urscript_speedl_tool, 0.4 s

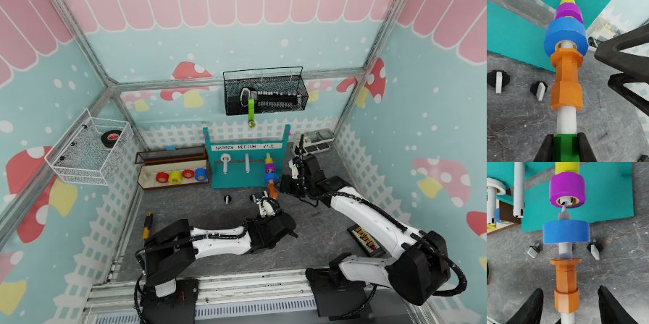R 144 660 417, -45 75 49, 86 50 2, 51. L 115 705 349, 27 45 85, 85 -53 2, 21. Camera 852, -1 77 64, 100 1 0

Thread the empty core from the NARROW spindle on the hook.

speedl(in_tool([0.000, 0.000, 0.000, 0.00, 0.00, 0.00]), a=5) # right
rq_move(114) # right
speedl(in_tool([0.002, 0.001, 0.001, 0.00, 0.00, 0.00]), a=5) # left
rq_move(255) # left
